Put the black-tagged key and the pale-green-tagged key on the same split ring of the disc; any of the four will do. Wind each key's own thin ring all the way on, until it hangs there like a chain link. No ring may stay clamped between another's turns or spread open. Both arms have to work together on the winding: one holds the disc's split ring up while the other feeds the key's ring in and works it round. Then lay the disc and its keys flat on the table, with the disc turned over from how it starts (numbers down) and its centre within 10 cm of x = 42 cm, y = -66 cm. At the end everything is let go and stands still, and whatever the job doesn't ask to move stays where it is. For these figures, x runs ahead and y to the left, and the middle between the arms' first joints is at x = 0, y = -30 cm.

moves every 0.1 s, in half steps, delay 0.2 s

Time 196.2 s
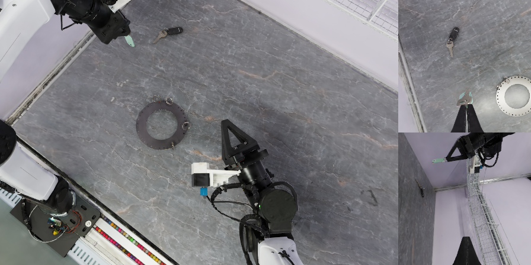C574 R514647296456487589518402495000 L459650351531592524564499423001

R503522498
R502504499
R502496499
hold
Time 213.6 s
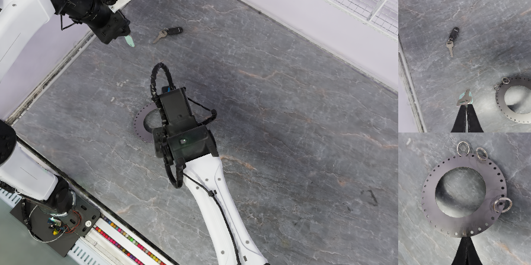C574 R483679296473592529595520524002 L459650351531592524564499423001

R501490502503498498499
R502480503506496495499
R504470505511494492499
R504460509514492492499
R504452509516492491499
R503452510516490491499
R501456509516490491499
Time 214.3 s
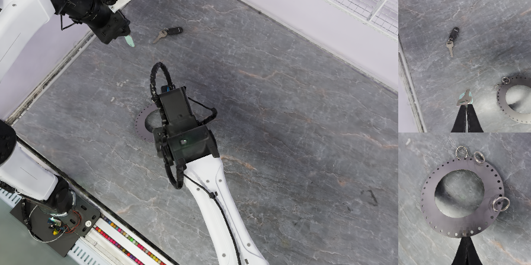C574 R484677297476592532595516527002 L459650351531592524564499423001

R500458507515490489499
R502460506515492489499
R500458507516492488499
R502456506516492488499
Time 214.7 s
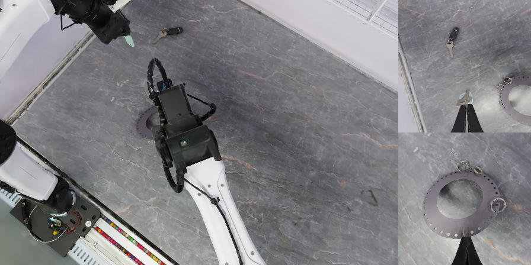C574 R485672298478591536594511531002 L459650351531592524564499423001

R501456509517492490499
R501466509512494493499
R500476507509496496499
R499484506506498498499
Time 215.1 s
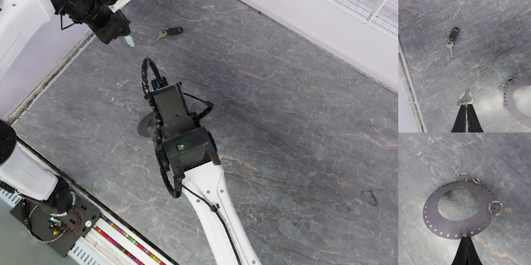C574 R486666298481589541593503536002 L459650351531592524564499423001

R498490504
R497490502
R498490504
R497488502
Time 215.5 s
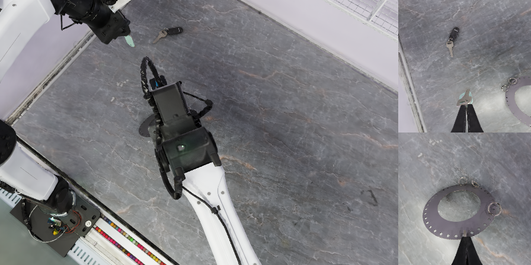C574 R486665299482589542593501538002 L459650351531592524564499423001

R497490502
R497490502
R497494502
R498496504
